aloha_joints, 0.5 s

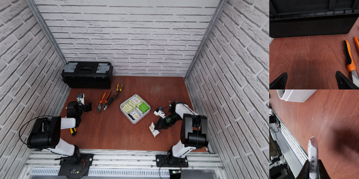R joints -6 93 51 -71 -40 -36, 188 -218 73, -23 67 -70, 25 -66 -71, 12. L joints 7 90 24 41 3 8, 394 336 74, 90 4 -43, 0 -100 -9, 89. Camera -114 -57 900, 61 0 -79, 1 -100 1
[0.117, 1.574, 0.426, 0.712, 0.052, 0.137, 1.00, -0.103, 1.617, 0.893, -1.244, -0.704, -0.626, 0.14]

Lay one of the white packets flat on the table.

[0.117, 1.574, 0.426, 0.712, 0.052, 0.137, 1.00, -0.109, 1.692, 0.808, -1.098, -0.766, -0.689, 0.13]
